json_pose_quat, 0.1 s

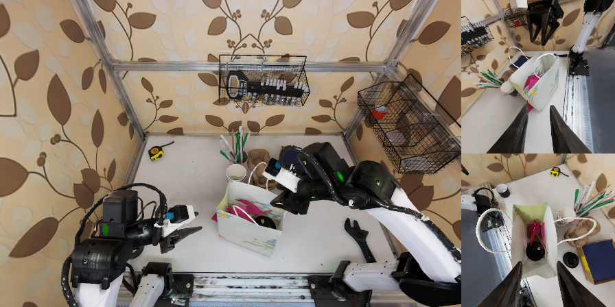R 176 -60 345, 27 56 -78, 90 -43 1, 49. L 98 164 344, 37 -83 -43, -93 -32 -19, 30. Camera -120 68 893, 63 1 -77, 1 -100 0
{"right": {"position": [0.176, -0.060, 0.345], "rotation": [0.173, -0.798, -0.504, -0.281], "gripper": 0.049}, "left": {"position": [0.098, 0.164, 0.344], "rotation": [0.243, 0.657, -0.531, 0.477], "gripper": 0.030}}

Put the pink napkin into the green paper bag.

{"right": {"position": [0.211, -0.101, 0.351], "rotation": [0.156, -0.830, -0.452, -0.287], "gripper": 0.050}, "left": {"position": [0.098, 0.165, 0.344], "rotation": [0.242, 0.657, -0.531, 0.477]}}
